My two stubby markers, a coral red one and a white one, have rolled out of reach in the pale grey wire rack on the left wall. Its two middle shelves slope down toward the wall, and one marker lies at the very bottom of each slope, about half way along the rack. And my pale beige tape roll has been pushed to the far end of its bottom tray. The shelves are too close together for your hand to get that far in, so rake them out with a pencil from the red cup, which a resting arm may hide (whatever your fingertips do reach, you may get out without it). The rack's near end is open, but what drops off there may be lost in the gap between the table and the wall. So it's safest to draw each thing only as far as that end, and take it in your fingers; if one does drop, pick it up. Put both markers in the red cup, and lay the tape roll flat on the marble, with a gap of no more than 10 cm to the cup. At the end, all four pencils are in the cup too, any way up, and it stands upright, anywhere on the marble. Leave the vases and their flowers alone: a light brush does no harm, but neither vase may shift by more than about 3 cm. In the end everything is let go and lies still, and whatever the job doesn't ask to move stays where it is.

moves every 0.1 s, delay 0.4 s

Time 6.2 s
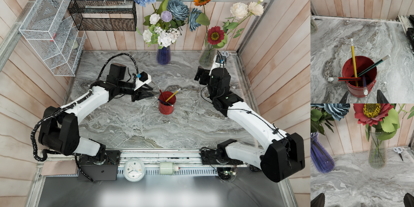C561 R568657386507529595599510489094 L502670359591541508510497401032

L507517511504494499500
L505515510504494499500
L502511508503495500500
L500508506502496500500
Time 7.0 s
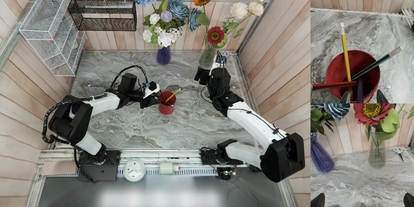C561 R568657386507529595599510489094 L510686358590542508511496401032

L498505501
L499502502
L499501501
hold
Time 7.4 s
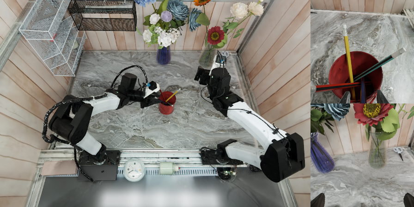C561 R568657386507529595599510489094 L510686359590542510512498401032

hold
hold
hold
hold
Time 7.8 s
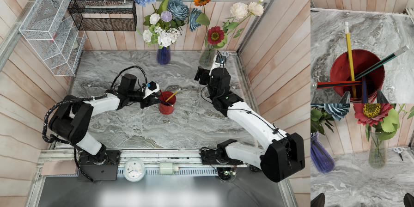C561 R568657386507529595599510489094 L510687359590542512514498401032

L500500500500500500467
L500500500500500500467
L500500500500500500488
L500500500500500500495
L500500500500500500494
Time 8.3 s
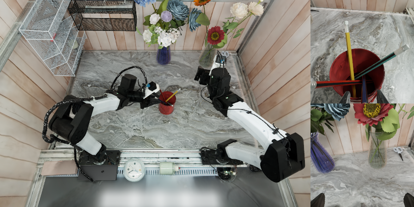C561 R568657386507529595599510489094 L510687359590542512514498401022

L500500500500500500494
L497492500
L495483499
L490472498
L485461497
L479452499
L476449497
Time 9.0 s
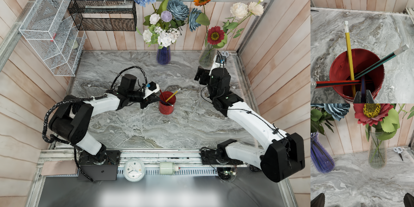C561 R568657386507529595599510489094 L510687359590543512514497401006

L478449493501501499494
L480449490
L487442489500498499494
L492434491501494499494
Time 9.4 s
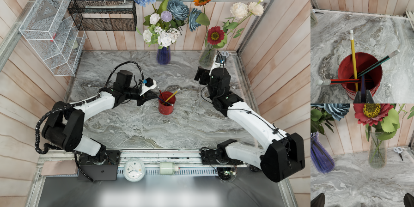C561 R568657386507529595599510489094 L505678360589543514516498401006

L490434499502487500494
L486438509503480502494
L475453527504471505494
L466464542505464507494
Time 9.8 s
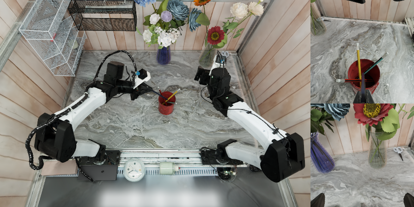C561 R568657386507529595599510489094 L500662360589542517518500402006

L457471553506458508494
L452471558508455508494
L446470561510452506494
L443470562511451505494
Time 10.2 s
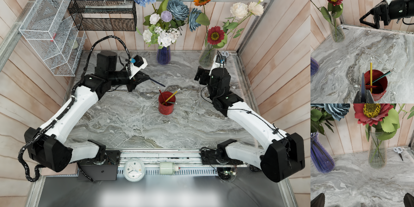C561 R568657386507529595599510489094 L496644364584541536537507407006

L440468561513450503494
L438461559516449502494
L436457555519449500494
L434454550520449498494
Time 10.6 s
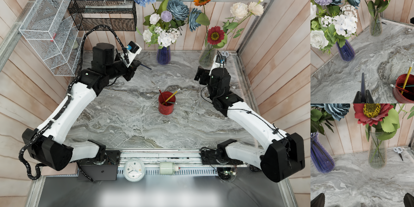C561 R568657386507529595599510489094 L485638380559544568569517429006

L434453545522450496494
L433453541522450495494
L433454536523449494494
L433455531524449494494
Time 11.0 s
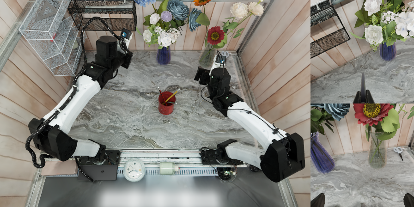C561 R568657386507529595599510489094 L470634398520538590591527468006

L434458524524450493494
L435461519524450493495
L436464514525451492495
L439467511525451492494
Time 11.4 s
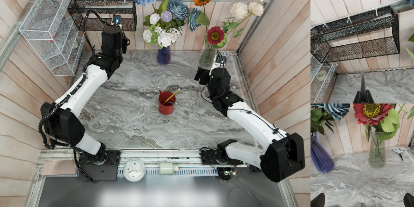C561 R568657386507529595599510489094 L455627413477524594595528516006

L449474504521459493495
L460479498517467494494
L474485491510479496494
L484487490507487498495
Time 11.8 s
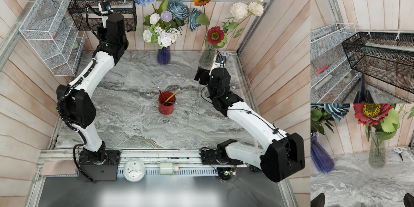C561 R568657386507529595599510489094 L438620423438508578578516561006

L490491491504492499495
L492493494502495499494
L493495496502496500495
L494495497501497500494
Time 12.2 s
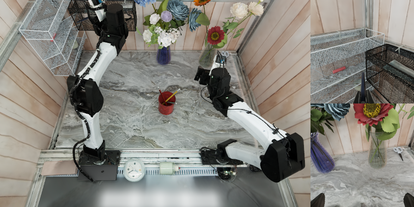C561 R568657386507529595599510489094 L428616426418502558558503582006

L495496498
L496497499
L498498500
hold
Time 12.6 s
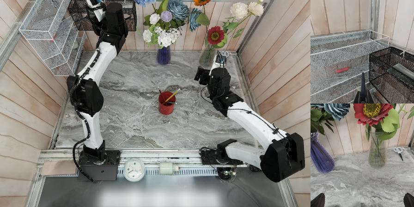C561 R568657386507529595599510489094 L427614424416501554554500584006

L501503501
L501503501
L500502501
hold
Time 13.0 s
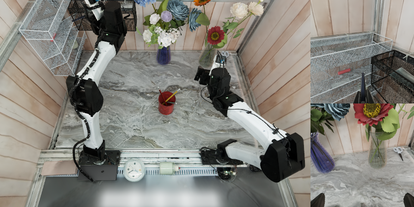C561 R568657386507529595599510489094 L426613424415500553553498585006

L501502501
hold
hold
hold
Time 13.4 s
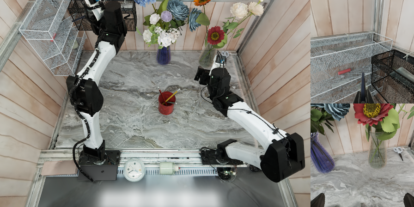C561 R568657386507529595599510489094 L426613424415500553553499585006

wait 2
L487508505502497499494
L474516509504493498494
L462522513506490497495
L457524514509489496495
L459519512512490496495
L461514510515490496495
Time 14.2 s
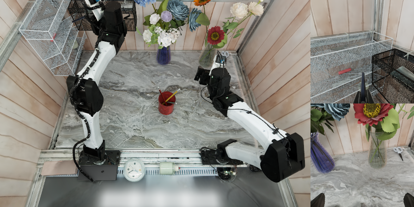C561 R568657386507529595599510489094 L425615424414501552552500586006

L466509510515491496495
L469508510514492497494
L475508510511493498495
L479507509509494498494
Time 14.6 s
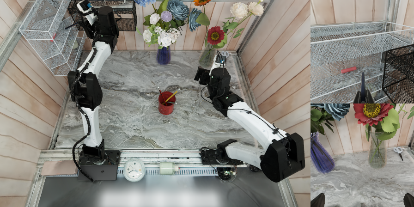C561 R568657386507529595599510489094 L410626430409502542542500591006

L484505508508495499494
L487503506507496499495
L490502503506497499494
L491500502506497499494
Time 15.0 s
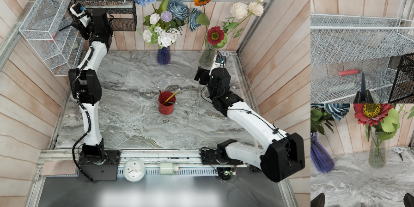C561 R568657386507529595599510489094 L400631434406501534534492594006

L494498498504498499495
L497497495503499500494
L499497490501499500495
L499496485500499500495
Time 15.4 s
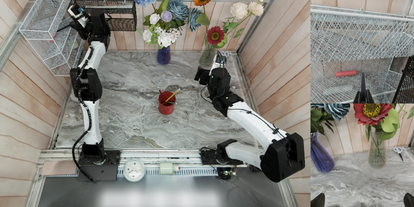C561 R568657386507529595599510489094 L396634437405500531531490595006

L500491478497499500494
L500487473495499500494
L501484469495498500494
L501483467494498500494
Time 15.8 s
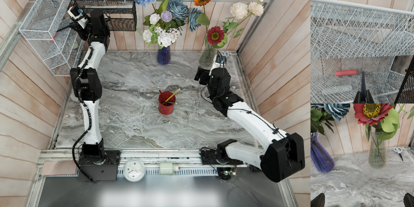C561 R568657386507529595599510489094 L395636437405500530530489595006

L502484466495498500494
L503484466495498500494
L504485465495498501494
L504485465496498501494
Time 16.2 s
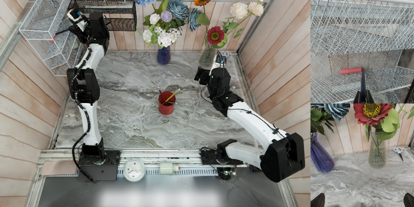C561 R568657386507529595599510489094 L395637431405502530530496595006

L504486464496498501494
L504486464496498501494
L504487464496498501494
L504488463495498501494
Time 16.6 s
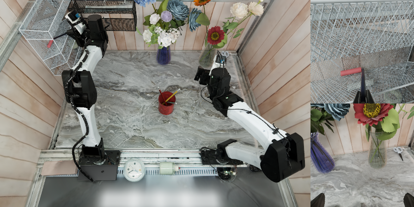C561 R568657386507529595599510489094 L395636424404504529529505596006

L504489465496498501494
L505489466496498501494
L505490469498498501494
L505491471499499501494
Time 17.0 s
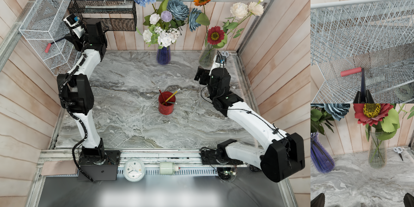C561 R568657386507529595599510489094 L395636415404506528529511595006

L504491476
L504490480
L504489485
L504489488
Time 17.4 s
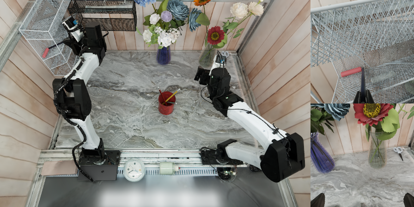C561 R568657386507529595599510489094 L395636408404507527528516595006

L504489489
L504489489
L504489490
L504489490
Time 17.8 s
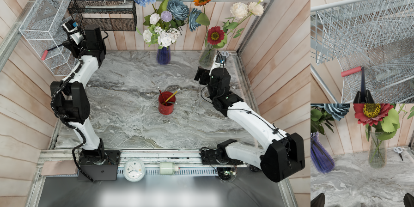C561 R568657386507529595599510489094 L395636405404507528528518594006

L503489491
L501492494
L500496497
hold
L500502501
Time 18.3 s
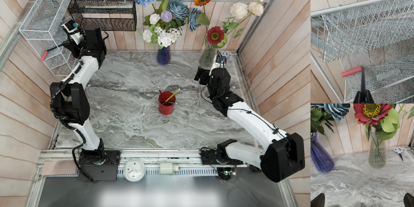C561 R568657386507529595599510489094 L396635403404506528528518594006

L500502501
hold
hold
hold
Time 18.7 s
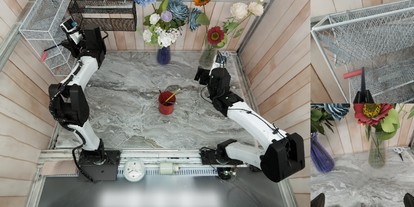C561 R568657386507529595599510489094 L396633402404506527527516595006

L506494500501502500494
L513488499503504499495
L526479489506509499494
L536472479508512498494
L542467471510515497495
L542466472511516497494
L542472473509516497494
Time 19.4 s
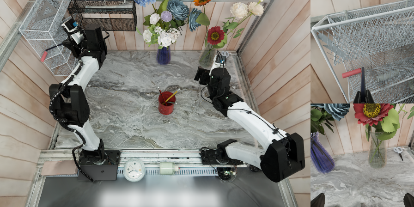C561 R568657386507529595599510489094 L398632402404506529530515594006

L542478476507516497494
L538484486506514497495
L532489493505512498495
L517505517502506498495
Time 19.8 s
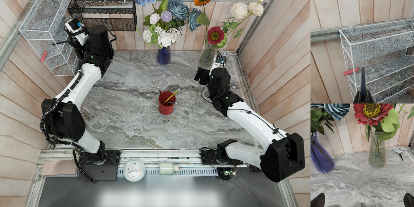C561 R568657386507529595599510489094 L412621392410503544544504590006

L506518537499501497495
L501526555498499497495
L497530563498498496494
L494531562498498496494
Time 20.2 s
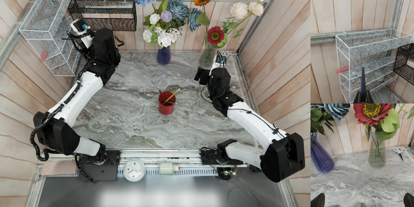C561 R568657386507529595599510489094 L425614386418502557557495582006

L494528560499498495495
L495522548500499495494
L496519538500500496494
L497513522499501497495
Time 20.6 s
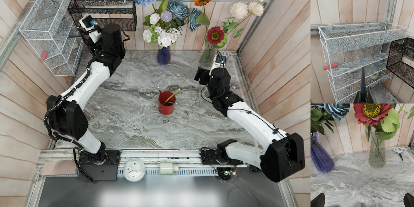C561 R568657386507529595599510489094 L426621401417505555555496584006

L497508513
L497505508
L497505508
L497504507
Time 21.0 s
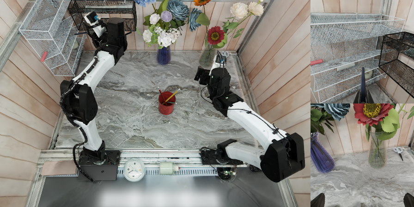C561 R568657386507529595599510489094 L425628415415508553552494585006

L497504508
L497505507
L498506505
L500505503
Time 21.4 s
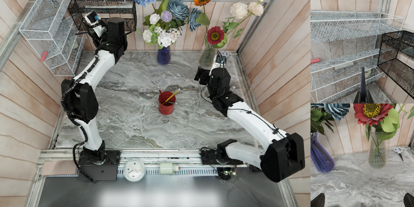C561 R568657386507529595599510489094 L425628416416508553553493585006

L501502501
hold
hold
hold
